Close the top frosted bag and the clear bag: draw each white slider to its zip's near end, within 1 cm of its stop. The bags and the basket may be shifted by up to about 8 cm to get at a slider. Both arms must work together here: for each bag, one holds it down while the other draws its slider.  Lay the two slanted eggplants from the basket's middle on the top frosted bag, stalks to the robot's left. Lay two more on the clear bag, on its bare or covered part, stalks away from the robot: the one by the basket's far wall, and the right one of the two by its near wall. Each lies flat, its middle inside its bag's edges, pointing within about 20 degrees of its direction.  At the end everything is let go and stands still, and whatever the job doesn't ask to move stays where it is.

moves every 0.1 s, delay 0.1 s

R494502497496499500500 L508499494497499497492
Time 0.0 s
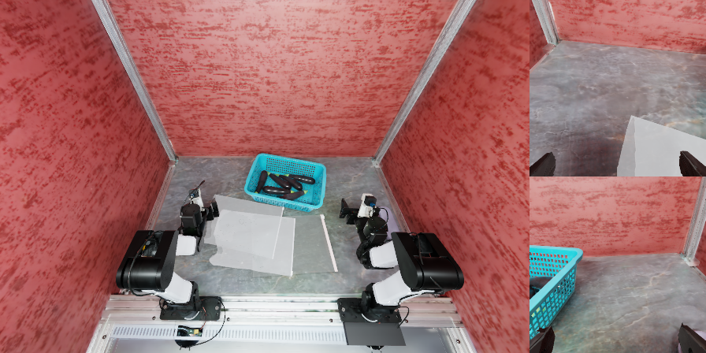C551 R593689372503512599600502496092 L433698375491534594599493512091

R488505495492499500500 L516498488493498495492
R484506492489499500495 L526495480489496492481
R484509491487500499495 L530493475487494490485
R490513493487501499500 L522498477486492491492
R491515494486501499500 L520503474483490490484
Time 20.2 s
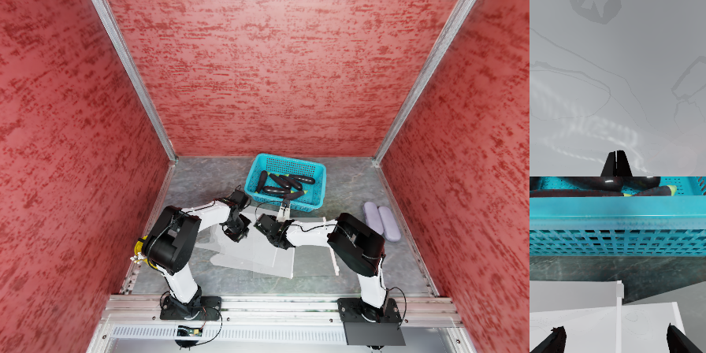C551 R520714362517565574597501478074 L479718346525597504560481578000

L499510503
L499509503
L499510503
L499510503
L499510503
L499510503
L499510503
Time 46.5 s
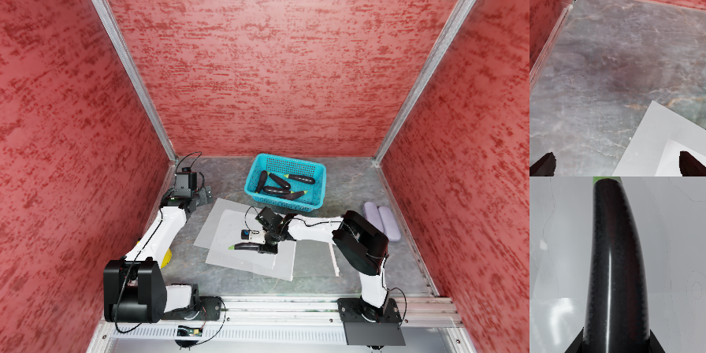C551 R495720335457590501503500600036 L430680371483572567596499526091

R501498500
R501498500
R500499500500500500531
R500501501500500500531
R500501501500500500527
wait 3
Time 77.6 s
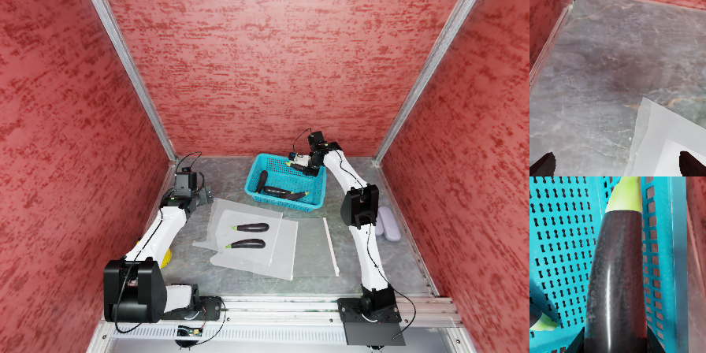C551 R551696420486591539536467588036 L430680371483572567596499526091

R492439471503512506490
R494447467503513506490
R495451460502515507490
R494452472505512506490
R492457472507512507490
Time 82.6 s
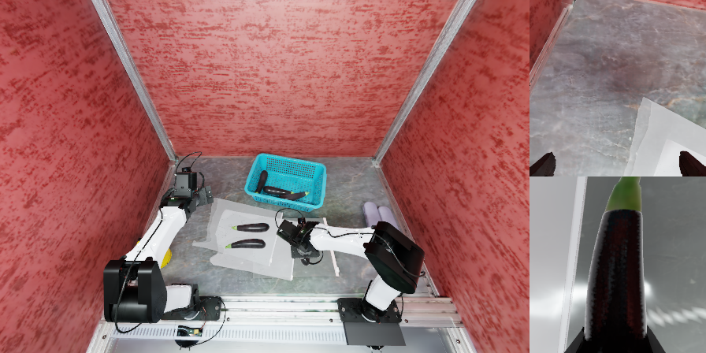C551 R540720328514597521599486501036 L430680371483572567596499526091

R495495503
R495494503
R495494503
R495494503
R495494503
R495494503
R495494503
R495494503
R495494503
R496494503
R497495502
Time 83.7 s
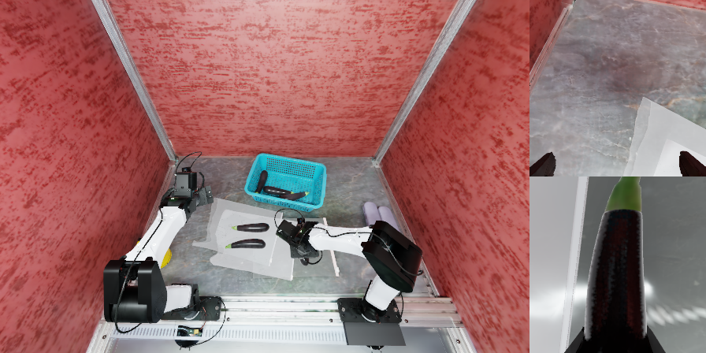C551 R540720329514597521599486501036 L430680371483572567596499526091

R499497501
hold
hold
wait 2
R501500500500500500531
R500501500500500500531
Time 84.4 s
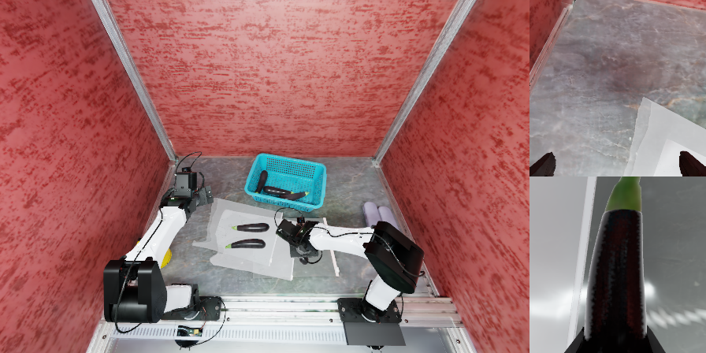C551 R539719329512597522599487501037 L430680371483572567596499526091

R500501500500500500527
hold
hold
hold
R499489502503500504500
R497478503506500507500
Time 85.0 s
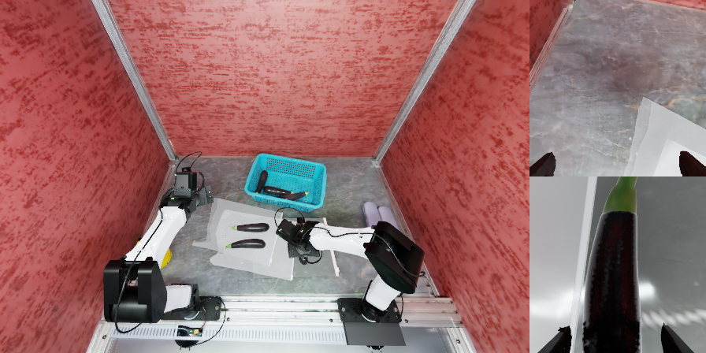C551 R539719329512597522599488501065 L430680371483572567596499526091

R494459505510500513500
R494449505512500516500
R496446508513500518500
R498447511513500517500
R502458522508507511500
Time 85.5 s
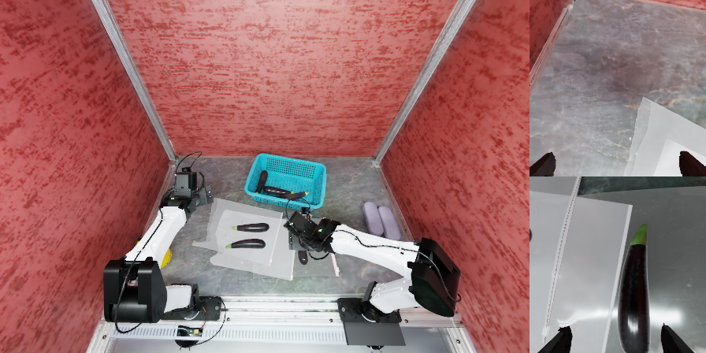C551 R534699333490592538599511501065 L430680371483572567596499526091

R503466534504514506500
R503474543500519502495
R504481543499521500495
R508491533497519498500
R511493532497520497490
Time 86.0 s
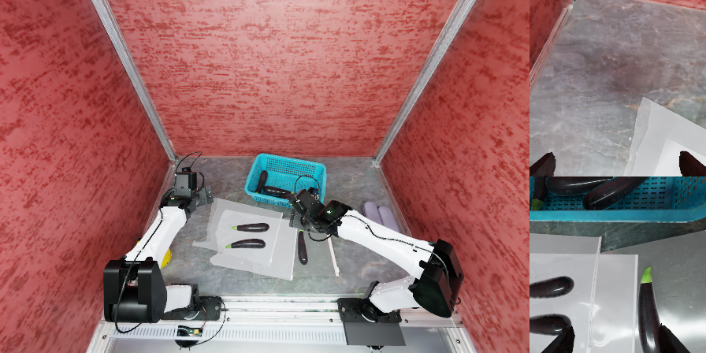C551 R534684347489588546596521484061 L430680371483572567596499526091

R511491534497521498490
R510491533498519498494
R511492534498520498500
R512493535497522497500
R511495532497520497500
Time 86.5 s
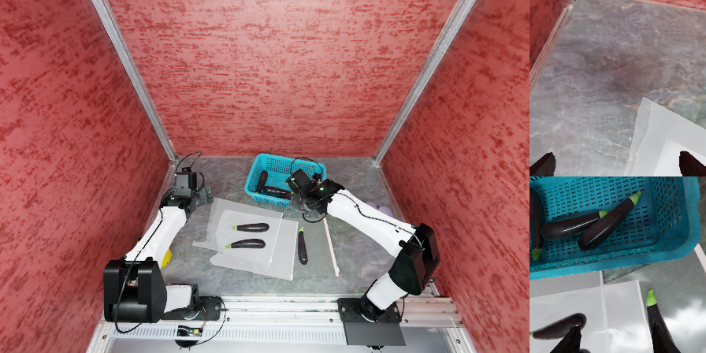C551 R535679360499589546590521462052 L430680371483572567596499526091

R513500534497521497500
R515506535496522497500
R514509531496520497500
R513520530496521497500
R513529526495522496500
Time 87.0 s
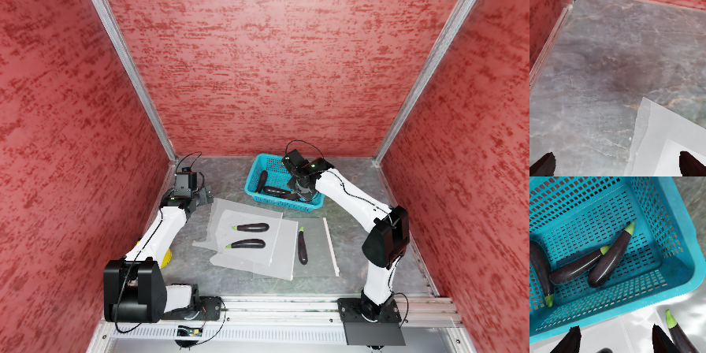C551 R536676375509590544578521441052 L430680371483572567596499526091

R511530524496520496500
R512534526497521497500
R513536526497522497500
R512530525498520497500
R512533525498520497500
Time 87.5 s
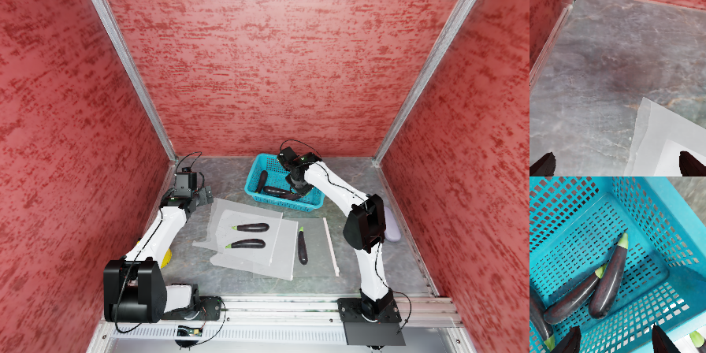C551 R537686386519591537562519423052 L430680371483572567596499526091

R513533521497519497500
R512531520497518497500
R512527514497515496500
R513524510497510496500
R513522506497506495500
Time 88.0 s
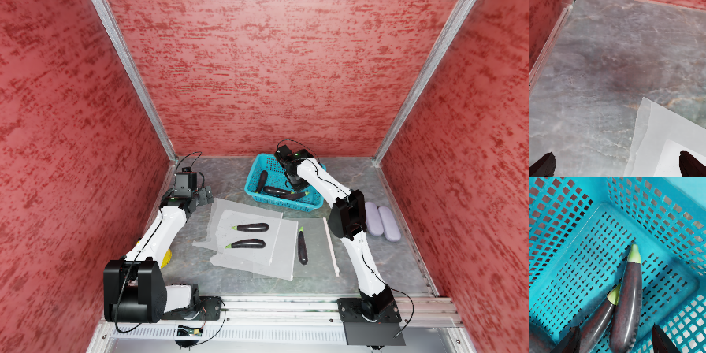C551 R537695395524591533545519413052 L430680371483572567596499526091

R512520507497504496500
R511520509497503496500
R510520508497503496500
R510520506497502496500
R510520505497502496500
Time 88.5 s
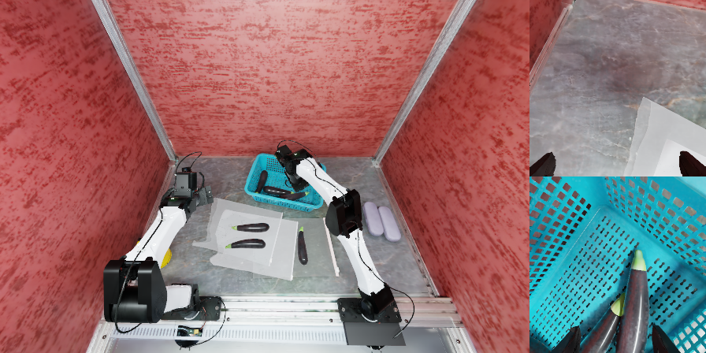C551 R538698398525591532543519412052 L430680371483572567596499526091

R509519505497501496500
R509518506497501496500
R509516504497501496500
R509514502497501496500
R509513500497501496500
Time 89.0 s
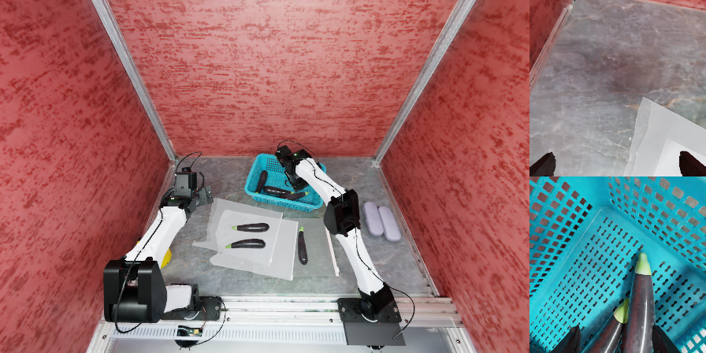C551 R538701400525591532542519411052 L430680371483572567596499526091

R509513500497501496500
R508513500497501496500
R508513500497501496500
R508512499497501496500
R506508499498500497500
R503502499
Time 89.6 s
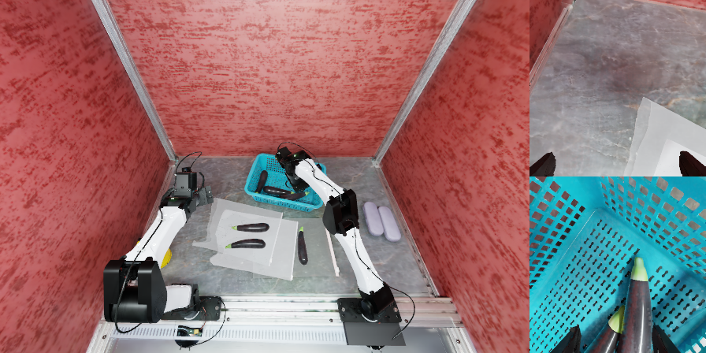C551 R540704400528591529541516410052 L430680371483572567596499526091

hold
hold
hold
hold
R502507499498498497500
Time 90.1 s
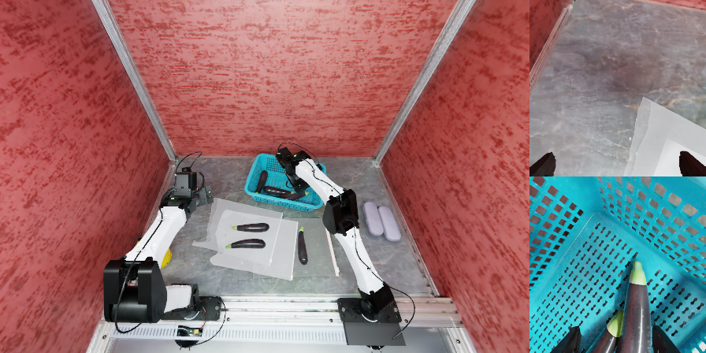C551 R541704400529591529542515410052 L430680371483572567596499526091

R505513499497497495500
R506524497495497493500
R506532496493497493500
R505535496493497494500
R503531497494498495500
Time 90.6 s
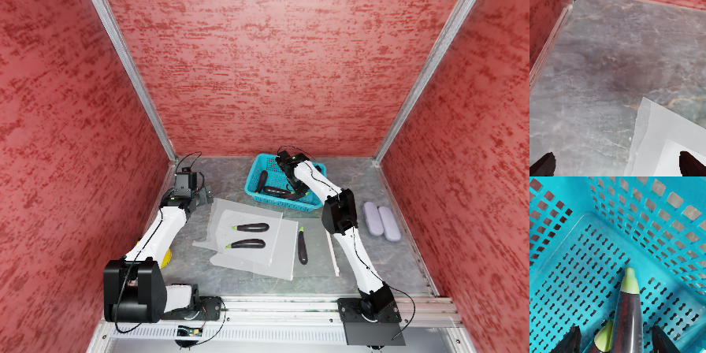C551 R543709399534591526545508411052 L430680371483572567596499526091

R502523498496499496500
R501518500497499498500
R499513501
R499510501499500499500
R499510501
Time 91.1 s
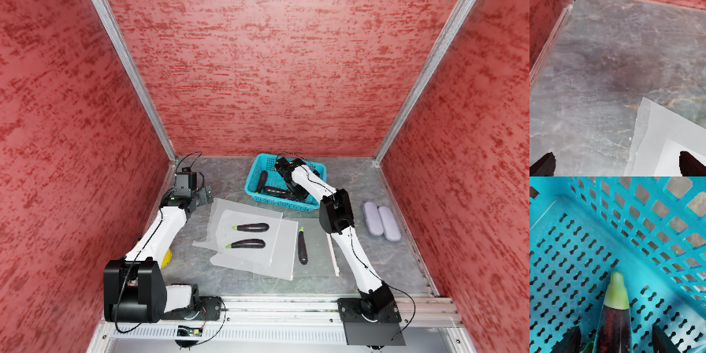C551 R544717397538590520547501412052 L430680371483572567596499526091

R499513500498500499500
R499512500
R498509501
R498504502
R498503502
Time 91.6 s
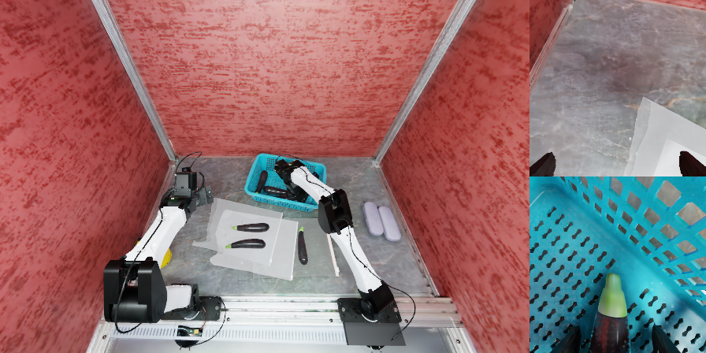C551 R544720397539590519547498412052 L430680371483572567596499526091

R498503502
R498503502
R498503502
R498502502
R498501502
R498500501
hold
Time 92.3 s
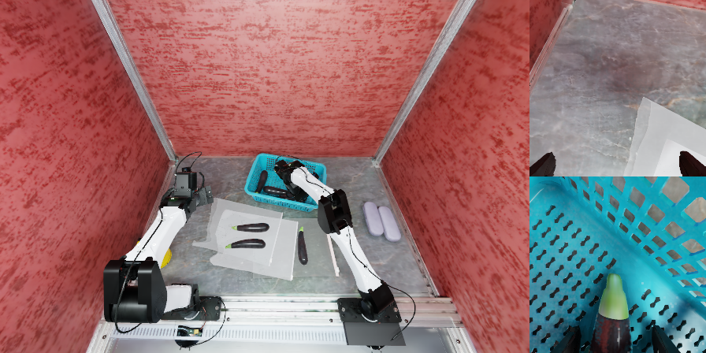C551 R544721397539590519547498412052 L430680371483572567596499526091

hold
hold
R499500500500500500460
R499500500500500500460
R499500500500500500467
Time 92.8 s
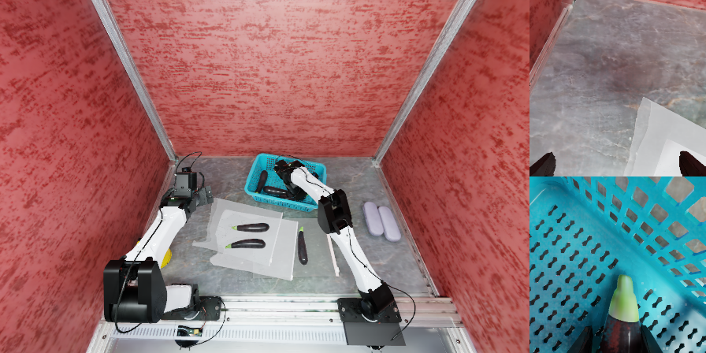C551 R544721398539590519547499412031 L430680371483572567596499526091

R500500499499500500472
R500500499499500500473
R501500498499500500473
R500488499501500501490
R499475500504500502490
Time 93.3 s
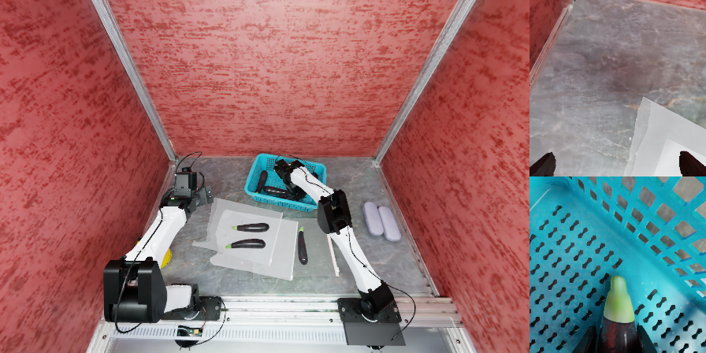C551 R544721398538590520547499412028 L430680371483572567596499526091

R498454502508500505490
R497432505513500507490
R496414504517500510490
R495428504515500509490
R497432498514499508490
R500446486510492504490
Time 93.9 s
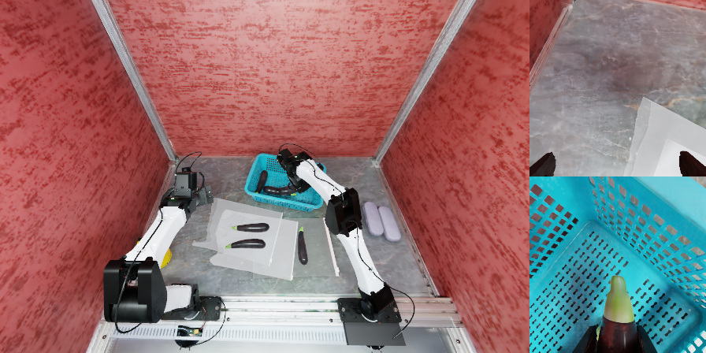C551 R544701398533589530546513412028 L430680371483572567596499526091

R503450473507484501490
R503447465507478500490
R500442466510474501490
R499449468510474501490
R499458468509474501490
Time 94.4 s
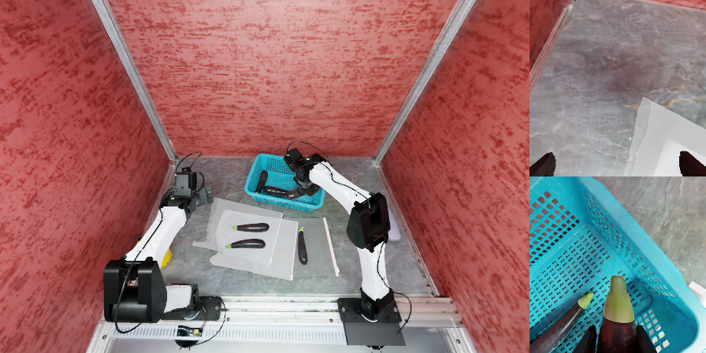C551 R548686384528588538562514423028 L430680371483572567596499526091

R497469476507478501490
R497477473506479501490
R498481470506479501490
R499484470505481501490
R499484468506480501490
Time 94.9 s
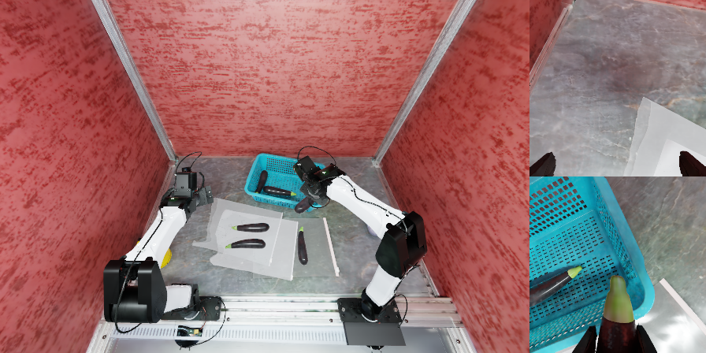C551 R551678370520586547580513442028 L430680371483572567596499526091

R498485468507479502490
R499491469506480501490
R498497470506480502490
R497505472507479502490
R497508475506481502490
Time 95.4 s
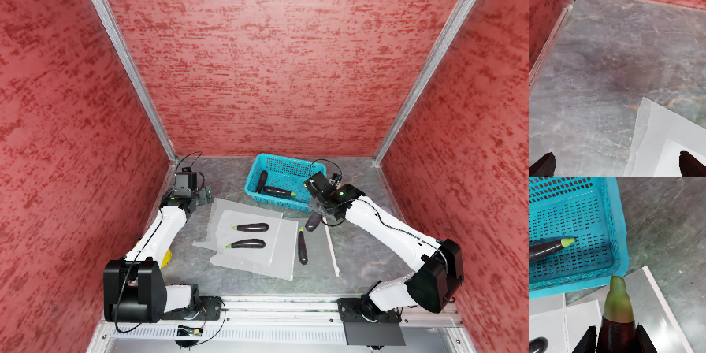C551 R554678355511585552592511461028 L430680371483572567596499526091

R494515483506480502490
R491521491507479503490
R491523495507481503490
R489526497507479503490
R487524500509478504490
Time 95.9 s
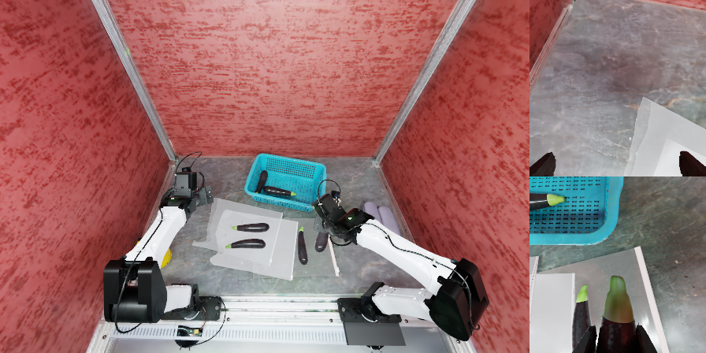C551 R557690346504585552598506482028 L430680371483572567596499526091

R487521502509480505490
R487522501509479505490
R487522503510478506490
R488519504510480506490
R489518503505485504490
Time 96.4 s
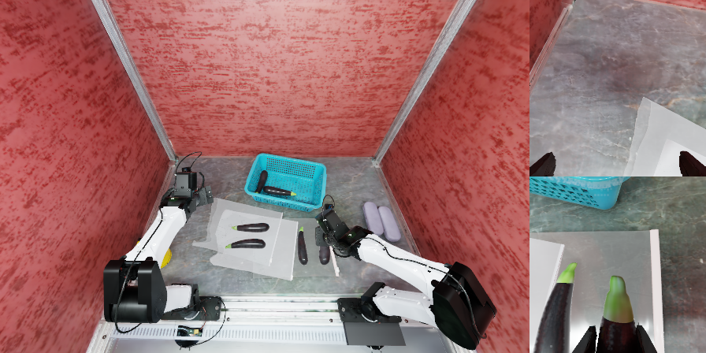C551 R558706341494585552600504505028 L430680371483572567596499526091

R487514506502490503490
R489514505500493501490
R493516502498495501490
R494510501500496502490
R495508501500497502490
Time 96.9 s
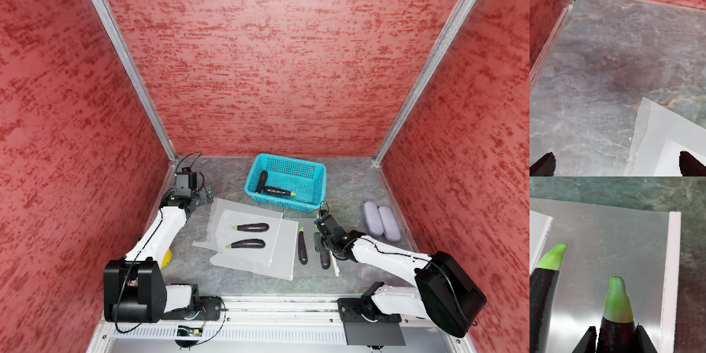C551 R557715340493588547599500514028 L430680371483572567596499526091

R495507501500498502490
R496507501500498502490
R496506501500498502490
R495505501500498503490
R495506501500499503490
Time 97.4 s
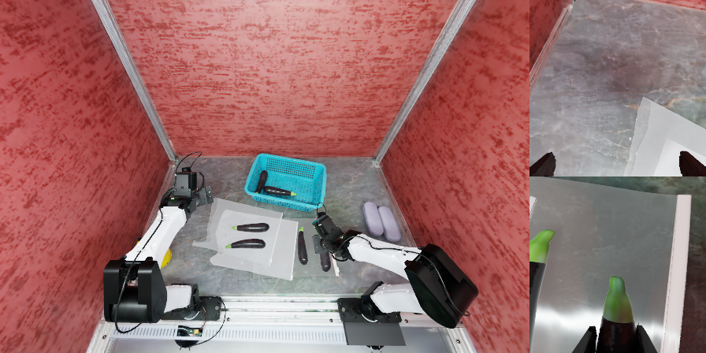C551 R558719339496590543599497515028 L430680371483572567596499526091

R495506501500499503490
R495503502501499503490
R494500503502499504490
R494498503502499504490
R494497504503499505490
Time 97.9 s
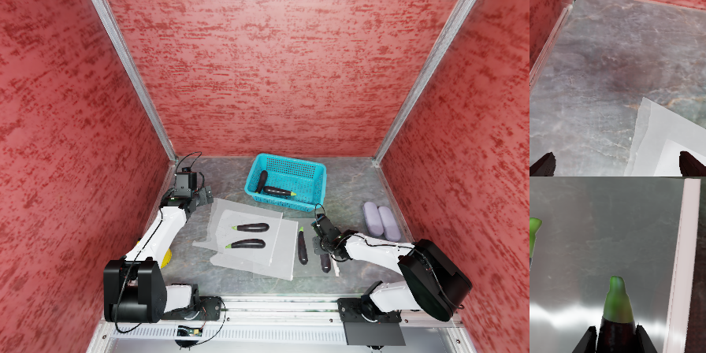C551 R559721338498592540599496515028 L430680371483572567596499526091

R494497504503499505490
R494497503503499505490
R495498503502499504490
R497498502501499503490
R498497501
R499498501
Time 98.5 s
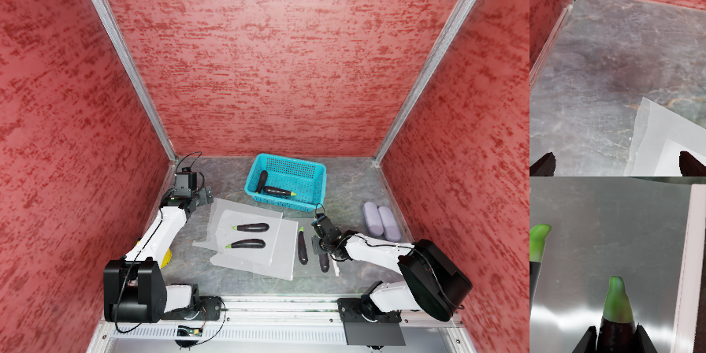C551 R557721339494591541599499516028 L430680371483572567596499526091

hold
hold
hold
hold
R500500500500500500533
R500500501500500500533
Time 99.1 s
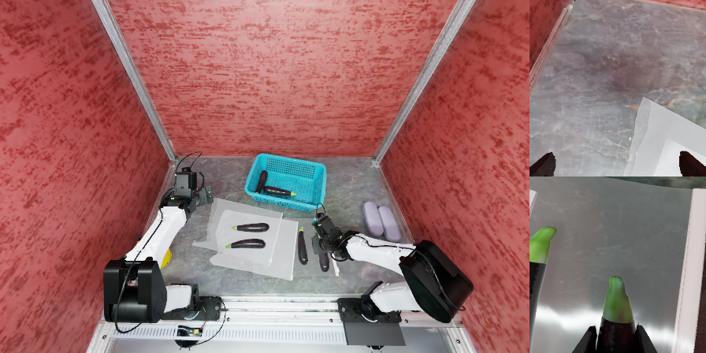C551 R557721339493591542599500517030 L430680371483572567596499526091

R500500501500500500527
hold
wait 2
R498492502503500502500
R496483504506500504500
R494467508511500508500
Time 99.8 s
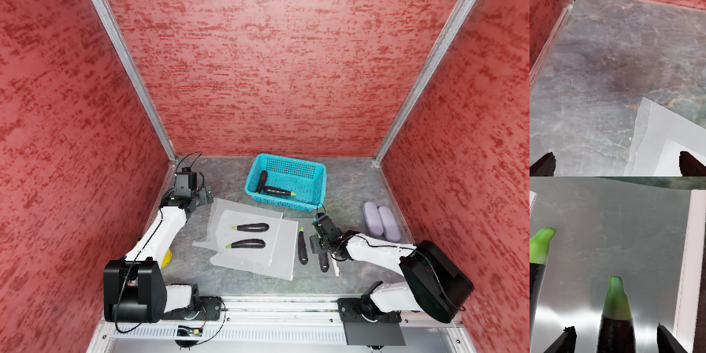C551 R557720340492590543599501517059 L430680371483572567596499526091

R493457509515500510500
R498453509516500511500
R503454507516500511500
R523462502506504503521
R538468497496507496521
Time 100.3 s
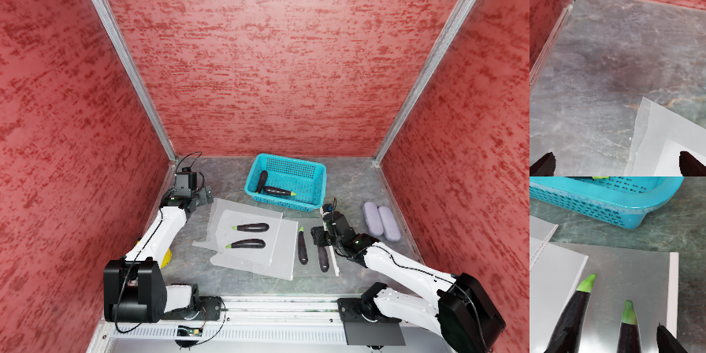C551 R555701345480576562598512517063 L430680371483572567596499526091

R543477494489508492523
R537480492487506492512
R530488488488504493507
R524493487488502493500
R516495489491501495500
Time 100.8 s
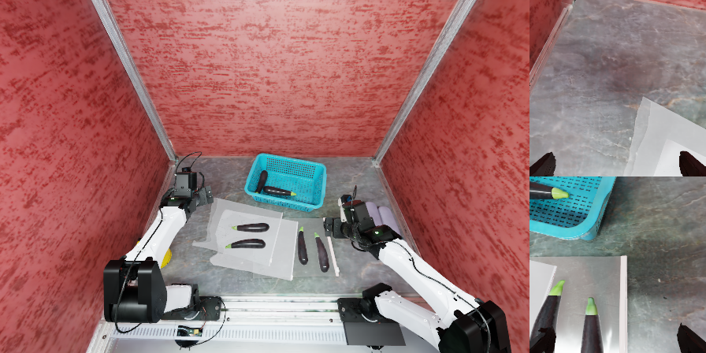C551 R570692345492581558600507504090 L430680371483572567596499526091

R512494492493500496500
R510494494495501497500
R510493496496501498500
R509492498496501498500
R508492499497501498500
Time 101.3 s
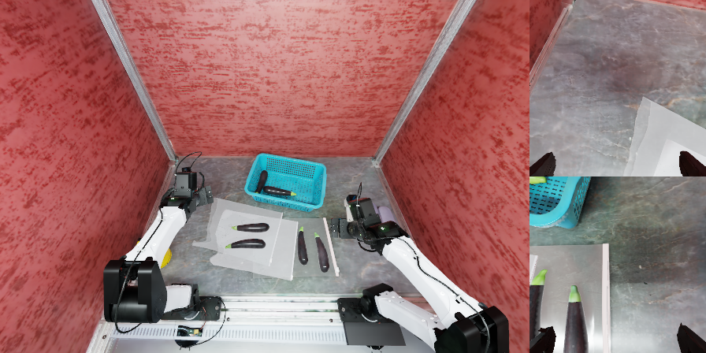C551 R576690343497585552600503501090 L430680371483572567596499526091

R507492499497501498500
R507493498497501498500
R506493499497501499500
R503494499
R501495500
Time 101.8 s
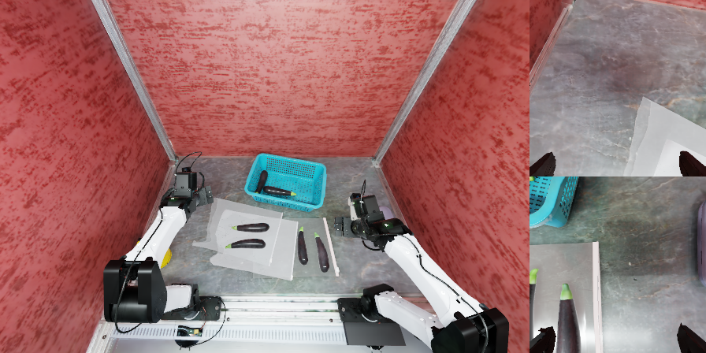C551 R579689342500587550600501499090 L430680371483572567596499526091

R499496500
R499496501
R499495501
R499496501
R499497500
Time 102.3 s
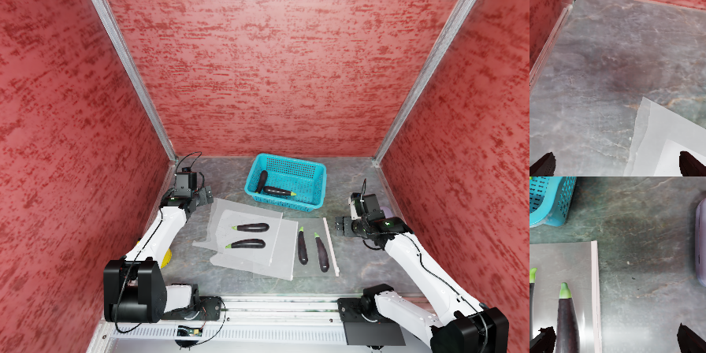C551 R579688342500587549600500499090 L430680371483572567596499526091

hold
hold
hold
hold
hold
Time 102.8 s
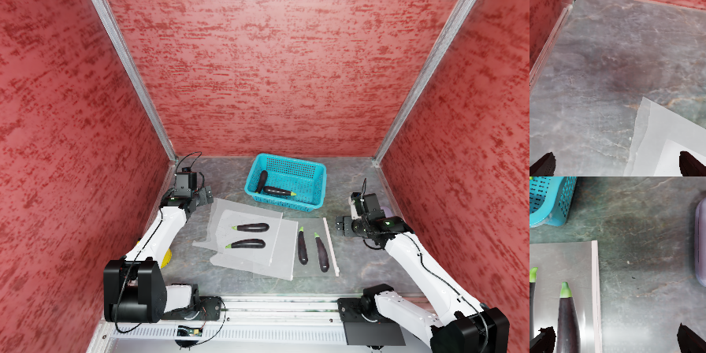C551 R579688342501587548600500499090 L430680371483572567596499526091

hold
hold
hold
hold
hold
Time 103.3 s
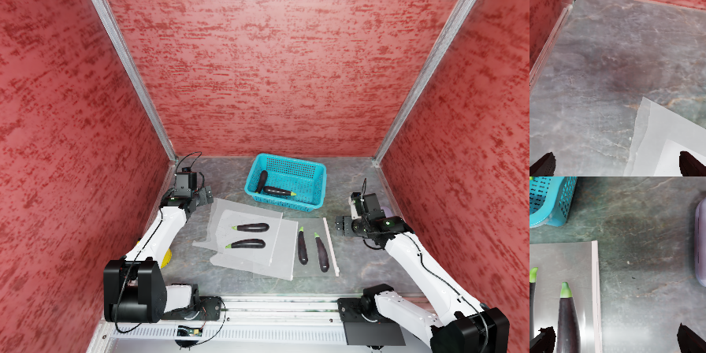C551 R579688342500587549600500499090 L430680371483572567596499526091

hold
hold
hold
hold
hold
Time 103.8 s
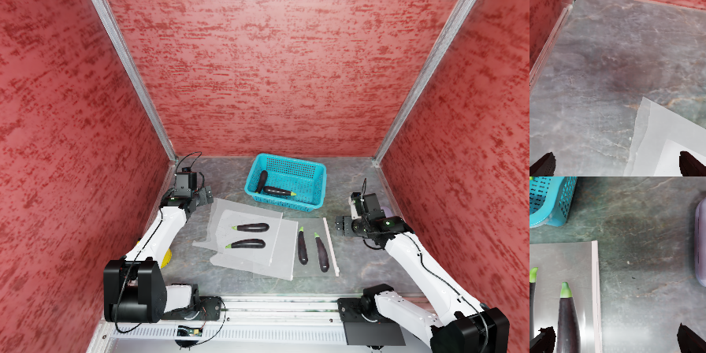C551 R579688342500587549600500499090 L430680371483572567596499526091

done
